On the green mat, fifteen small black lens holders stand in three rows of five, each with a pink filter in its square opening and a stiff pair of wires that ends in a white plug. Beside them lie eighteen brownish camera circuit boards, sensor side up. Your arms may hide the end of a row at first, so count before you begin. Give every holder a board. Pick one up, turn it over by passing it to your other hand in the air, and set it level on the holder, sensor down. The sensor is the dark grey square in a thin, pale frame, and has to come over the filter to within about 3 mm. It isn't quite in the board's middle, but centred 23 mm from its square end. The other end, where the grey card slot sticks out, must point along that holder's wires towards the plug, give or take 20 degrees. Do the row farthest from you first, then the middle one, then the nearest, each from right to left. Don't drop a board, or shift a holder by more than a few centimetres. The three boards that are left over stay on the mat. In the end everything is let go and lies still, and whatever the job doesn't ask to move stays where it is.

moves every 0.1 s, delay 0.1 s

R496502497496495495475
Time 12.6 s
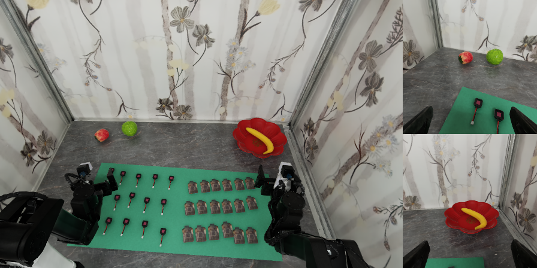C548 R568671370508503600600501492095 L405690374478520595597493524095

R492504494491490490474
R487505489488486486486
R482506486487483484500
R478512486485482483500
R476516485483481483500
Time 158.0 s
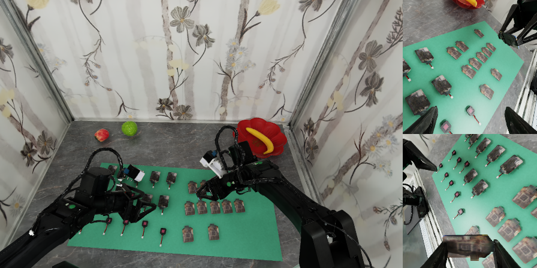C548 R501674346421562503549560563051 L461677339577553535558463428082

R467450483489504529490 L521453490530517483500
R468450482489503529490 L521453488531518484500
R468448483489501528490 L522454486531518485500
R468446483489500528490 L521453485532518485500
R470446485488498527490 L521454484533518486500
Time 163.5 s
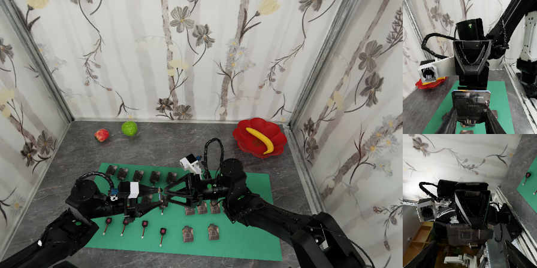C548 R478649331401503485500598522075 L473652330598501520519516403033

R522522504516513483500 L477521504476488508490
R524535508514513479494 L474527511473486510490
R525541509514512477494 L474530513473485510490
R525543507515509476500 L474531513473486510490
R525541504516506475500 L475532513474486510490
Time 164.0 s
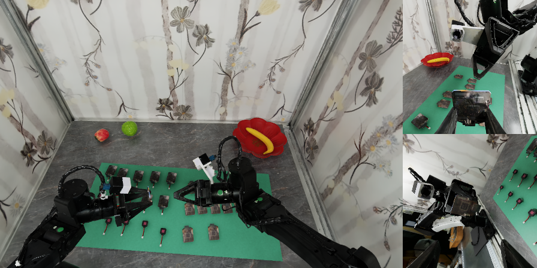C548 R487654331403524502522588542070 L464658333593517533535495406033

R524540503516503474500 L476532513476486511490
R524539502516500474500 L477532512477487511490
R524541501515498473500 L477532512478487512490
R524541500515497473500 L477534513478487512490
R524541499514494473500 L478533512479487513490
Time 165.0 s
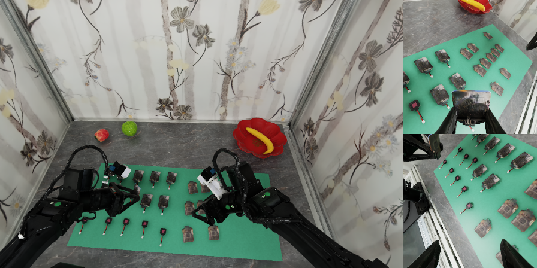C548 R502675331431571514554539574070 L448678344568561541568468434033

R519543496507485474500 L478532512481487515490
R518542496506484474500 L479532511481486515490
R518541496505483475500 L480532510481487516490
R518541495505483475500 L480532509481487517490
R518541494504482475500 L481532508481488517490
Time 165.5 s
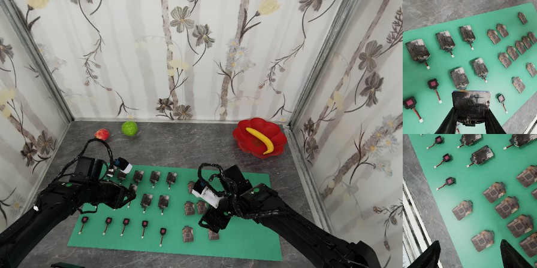C548 R508688330451587511546515587070 L441688350549580534583470453033

R517541494503481475500 L481533507481488517490
R517542494501481475500 L481534505481488518490
R516539495501482477500 L482533503482489518490
R514530495500486482500 L486525499486491514490
R513527494498487483500 L487523497486492513490
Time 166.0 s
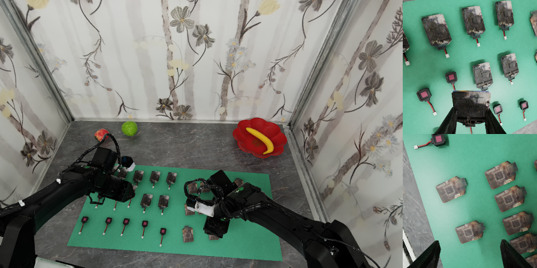C548 R511699330472596507526500596070 L437699355529593523592480468033

R512525494497487484500 L488521495486492513490
R511525493496488484500 L490521496486493513490
R511522491496491487500 L491517492488495510490
R511520491495491487500 L490515490488495510490
R510519491495491486500 L491514490488495511490
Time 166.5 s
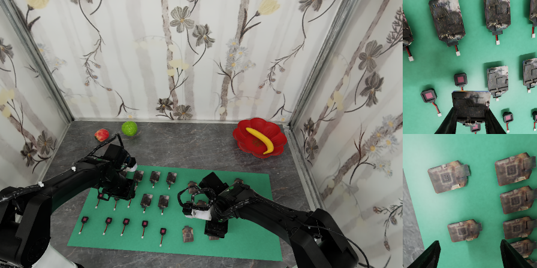C548 R512704330483598506512496599070 L435704357517597515596487475033

R510520491495489485500 L492515490486495512490
R511520489495490485500 L492515488487495512490
R513519489494491485500 L491515487486495512490
R513519489494491485500 L490514485486494513490
R512516489494494487500 L491512486488495510490
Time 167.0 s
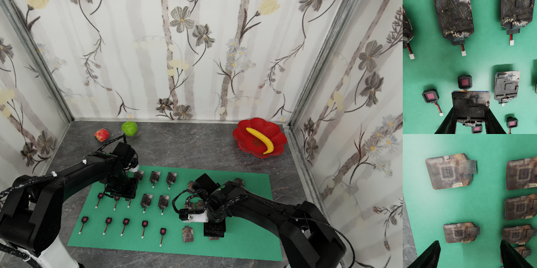C548 R512707331493600505499495600070 L435707358507600507598495480033

R512514488494496489500 L491509485490497508490
R512512488494499491500 L490507484492498506490
R512512489494500492500 L491506486493498505490
R512512488494500493500 L492506487493499505490
R511512488494500493500 L493506487493499505490
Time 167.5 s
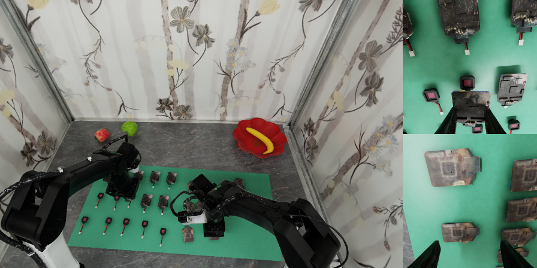C548 R513708331497600505495495600070 L435708357503600504598497482033

R510511489495500494500 L494506489494499504490
R508508491496500495500 L496504492496499503490
R506505494497501497500 L498501495
R504503496 L499501497
R503502497
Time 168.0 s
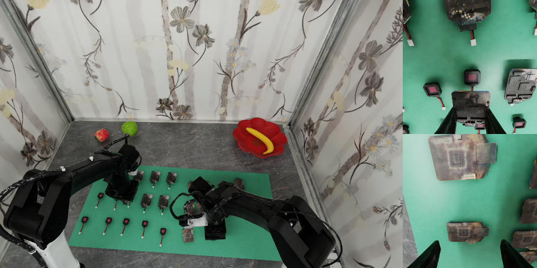C548 R514710329502600500494500600070 L433709355500600499599500483033

R502502498
R501502499
R501501499
hold
hold
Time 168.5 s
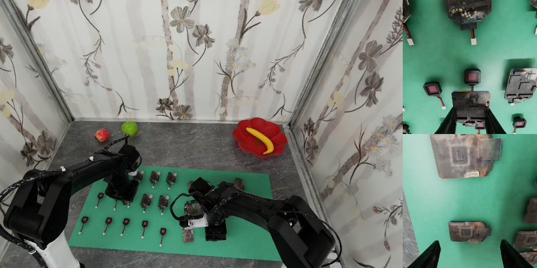C548 R515710328502600500495500600070 L433709355500600499599500483033

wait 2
R500505500 L502502506
R500509500500501501500 L503503512498500501490
R499509501 L503502512
R497509503 L503501515
R495507505502501502500 L502500512499500501490
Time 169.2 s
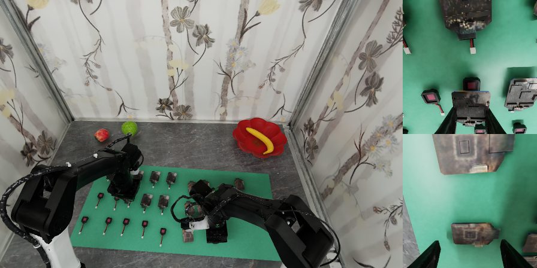C548 R516713327504600498495502600070 L434711357499600497599501483033

R495506504502501502500 L502500511
R495506504 L501503508
R496506504 L500505504
R496504504 L500503502
R496504504 L500505503
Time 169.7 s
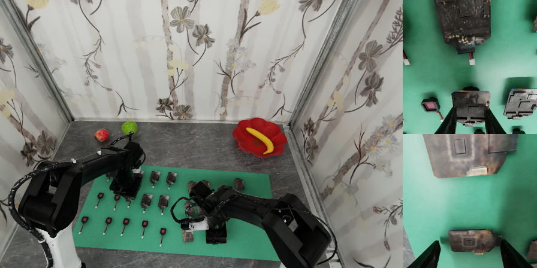C548 R516715327503600498497502600070 L434712359498600496599501483033

R496503504 L500506503
R496503504 L500506502
R496502504 L500506502
R496501504 L499505501
R496500504 L499505500
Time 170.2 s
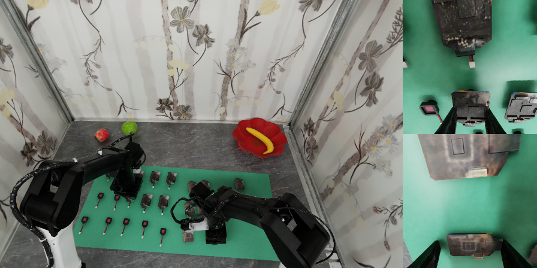C548 R516716327503600499497502600070 L434713360498600496599501483033

R496500504 L499504500
R497500503 L499504500
R498500502 L499503500
L499503500
L499503500
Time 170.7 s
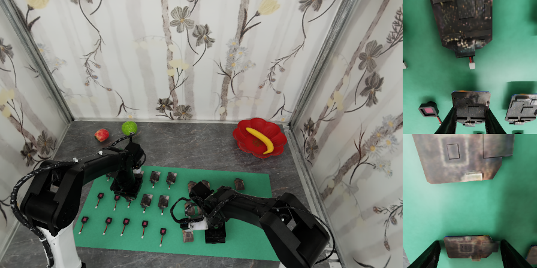C548 R515716328502600500497500600070 L434713360498600496599501483033

L499502500
hold
hold
hold
R500500500500499500473 L500500500500500500521
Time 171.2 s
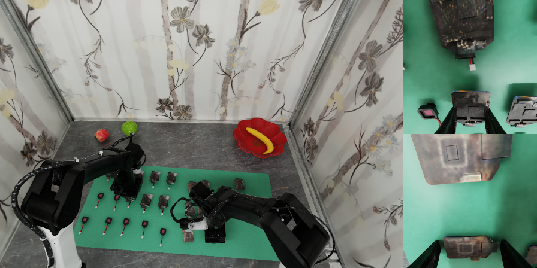C548 R515716328502600500497500600070 L434714360498600496599501483033

R500500500500500500473 L500500500500500500521
R500500500500499500486 L500500500500500500514
R500500500500500500492
R500500500500500500492
R500500500500500500492
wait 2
R500493500 L500493500
R500486500 L500486499
R500474500 L500475500
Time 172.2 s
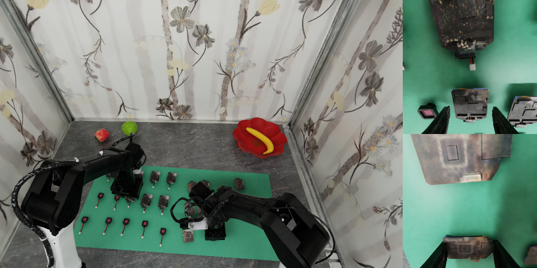C548 R515716328502600500497501600051 L434714360498600496599502483052

R499463501 L500463501
R497461502502506507490 L502461504507501494500
R497466501502513512490 L503462503512503489500
R497470498500518515490 L507465498515504485531
R496473498499521516490 L509468497515505483531
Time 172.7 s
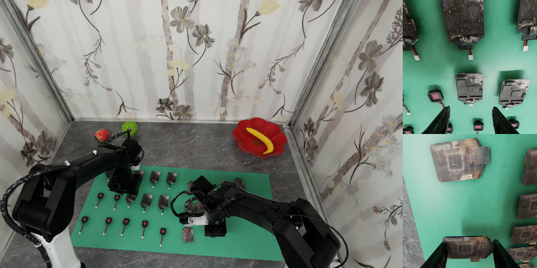C548 R514706329495600502504498600051 L434705358503600501598498482066

R493473498498522517490 L515469498517506481516
R489471498499523519490 L519467500518507480500
R486469499498523520490 L521466499519508480500
R484468500497523521490 L522465500520508479500
R482468503497522522490 L523466499520509480500
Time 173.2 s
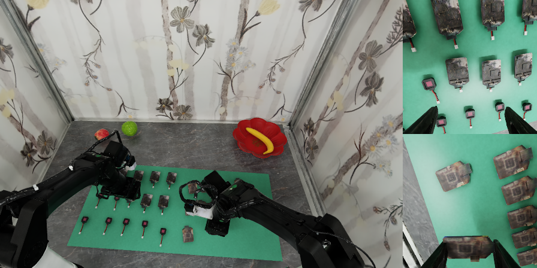C548 R512697328477597503530504595051 L438697354522596516595482475082

R481468503496522523490 L523466498520510480500
R480468503496521524490 L524465499520511480500
R478467504495521524490 L525464499521511480500
R477466505494520525490 L525463499521511480500
R477464506494519526490 L526462498522512480500
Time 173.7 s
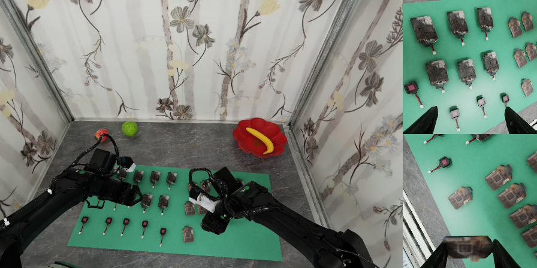C548 R507689328457590506551519584051 L443689349542586529588469464082

R477464506493518527490 L526462498523513480500
R476462506493518527490 L526461497523513481500
R475461506492516527490 L526460496523513481500
R475460506492515528490 L527459496524514482500
R475459507492514529490 L528458495525515482500
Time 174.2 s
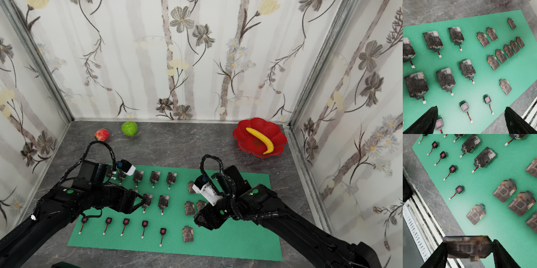C548 R501681329438578508561542567051 L449682344560570538577461449082

R475458507491513529490 L528458494525515482500
R475456507490511529490 L528457493525516482500
R475454507490509530490 L528455491526517482500
R475453507490508530490 L528454490526517483500
R475452506490507530490 L528454489526517483500
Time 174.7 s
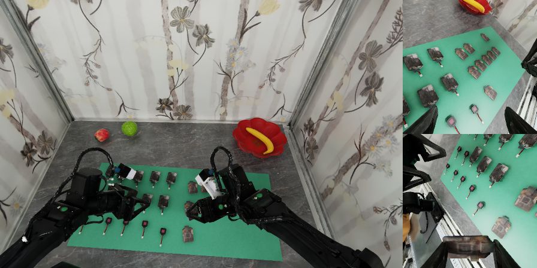C548 R494674329421560508556568546051 L456676340576551541563461432082

R475451506489505530490 L528453488527517483500
R475449505488502530490 L527454487527516484500
R475449504488500530490 L526453486527516484500
R476451504487498529490 L525451486528516484500
R477457503486496527490 L523452486528516484500
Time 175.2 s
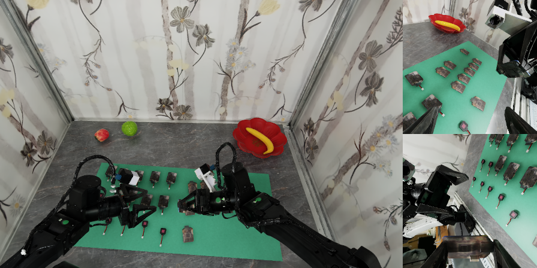C548 R487664331407537504536590525051 L465669336588532536546469417082

R478458502486493526490 L522454486528516485500
R481460500486491524490 L519456486529517485500
R483461498487488523490 L517459487529517486500
R487464496489487520490 L514464488527516487500
R491468494491487518490 L512465488527515488500
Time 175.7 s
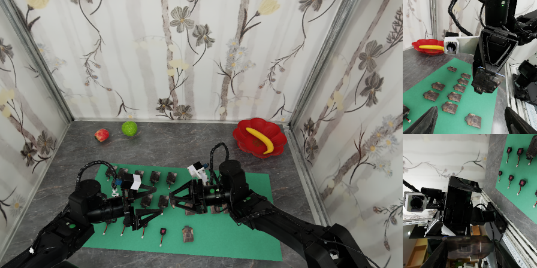C548 R479659332401514491514599500051 L471663333595515527529481406082

R494471493497491515490 L511468490524512490500
R495473493502494511490 L510470491520509492500
R495476494506496509490 L509473492517506493500
R495479497507498507490 L508476493514505495500
R493482497507498506490 L507479495512504495500
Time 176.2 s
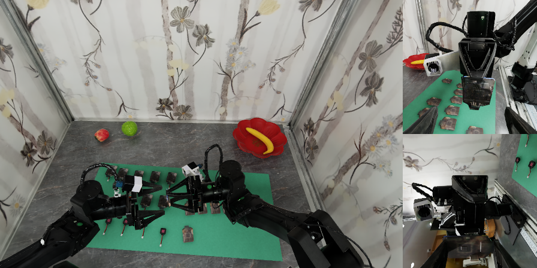C548 R478656332401505484506599492051 L474660332598506520521490403082

R493483497507499506490 L506480497511503496500
R493482499508500506490 L505480497511502496473
R494481500508500506490 L505479498511502496473
R495482501508500506490 L504478498512501496485
R496481502508500506490 L503478499512501495500
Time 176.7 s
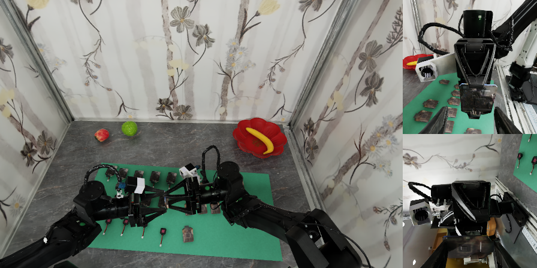C548 R476657330402505482507599491051 L476661331598507519519489402056

R496481502509501506490 L502477499512501495500
R496480502509501506490 L501477499511501495500
R496480502509501506490 L501478498511502496500
R497481502508501506490 L501479498510502496500
R498484502507501505490 L501480498510502496500
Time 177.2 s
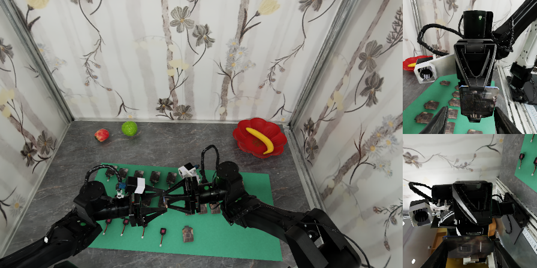C548 R475655330402503482504600494051 L476660331598506519519492402056

R499490501505500503490 L501482499508501496500
R500495500 L501485499506501497500
R500497500 L501489499504501498500
R501499499 L500494498
L500499498
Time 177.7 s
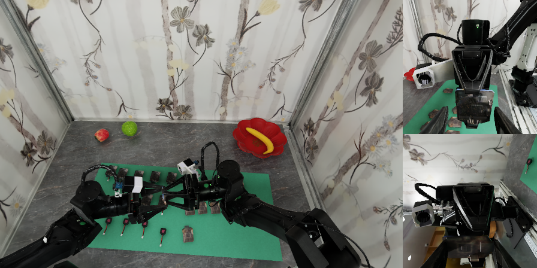C548 R475652331402501482502600498051 L476654332598500519519499402056

L500502499
L500504500
L500504500
L500504500
L500503501
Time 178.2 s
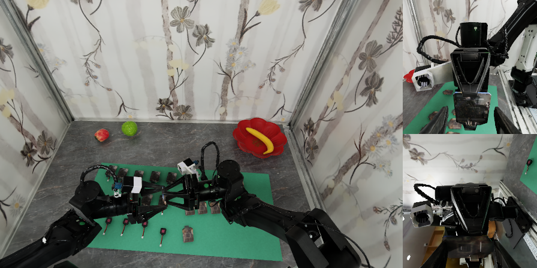C548 R475652331402501482501600499051 L476654331598500518518500402056

L500504501
L500504501
L500503501
L500503500
L500503500
L500502500
L500502500499500501468
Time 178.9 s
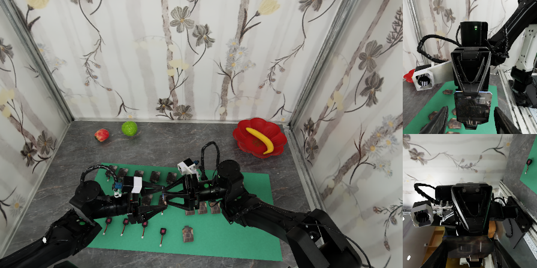C548 R475652331402502482502600499051 L476654331598500518518499402056

L500502500499500501468
L500502500499500501483
L500502501499499501492
L500502501499499501492
L500502501499499501492
hold
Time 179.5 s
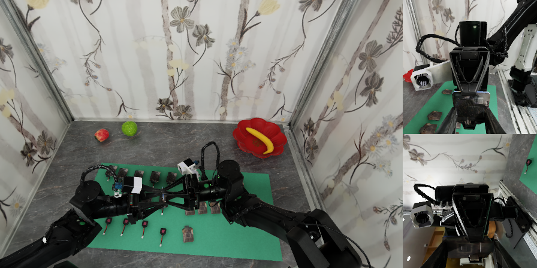C548 R475652331402502483502600498051 L476654331598500517517499402033

hold
hold
hold
R500500500500500500525
R500500500500500500525
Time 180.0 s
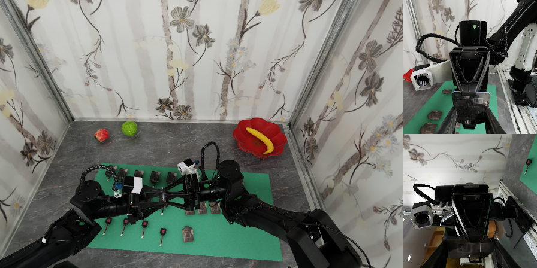C548 R475652331402502483502600498059 L476655331598501518518498402033

R500500500500500500516
L500496499
L500495499503501498490
L500495499503501498490
R505500501 L495495498503501498490
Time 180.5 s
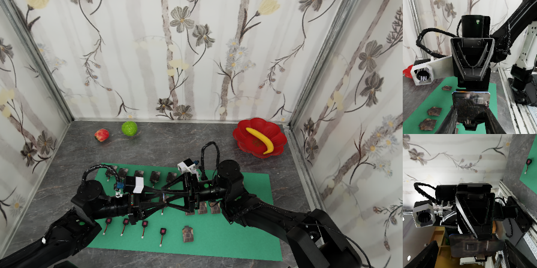C548 R475652331402502482502600499075 L476656331598503519519497402033

R511500502 L489495497502501498490
R513501502504502498500 L486498496498498500490
R514504504509503495500 L485500495494495502490
R514510504512504491500 L485506495489494504490
R514515507513504489500 L484513499484492506490
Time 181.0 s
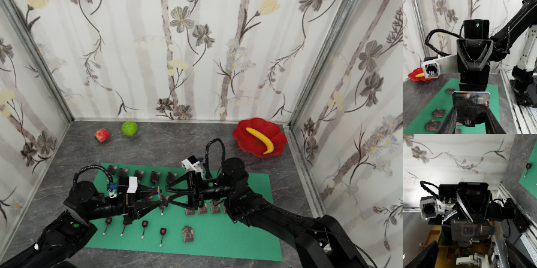C548 R479649331401504484503600508075 L473652330598501521521499402033

R515521511513504487495 L481519504481490507490
R517526513513504486495 L479519506480488508490
R519532516514504484500 L475518508480487508490
R520534517516504482500 L473518509480486508490
R521537518517502480500 L470522510479486509490
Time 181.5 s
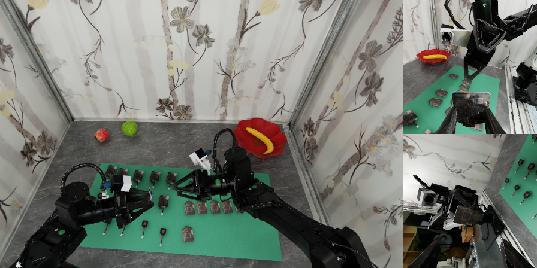C548 R485652337402520493517594529070 L464657332593515534536484408033

R520540519517500478500 L470525509478486510490
R520545520516498476500 L470526508478486510490
R520552520515497474500 L472527507479487511490
R520554519513495473500 L472528507479487511490
R520553518513493473500 L472528507480487511490
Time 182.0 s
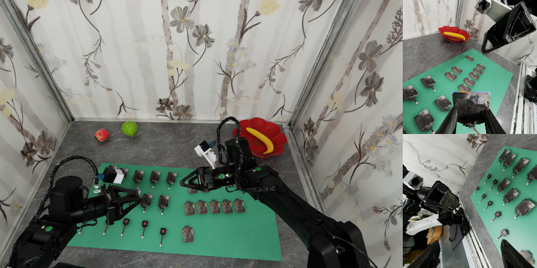C548 R491660346410543501537576553070 L453665337582535546556470423033

R520550518512492473500 L472530507480487512490
R520550517512491473500 L472530507480487512490
R520550516510490473500 L473528507481487512490
R520550516509489473500 L472527508482487512490
R520550515508488473500 L472527508482487513490
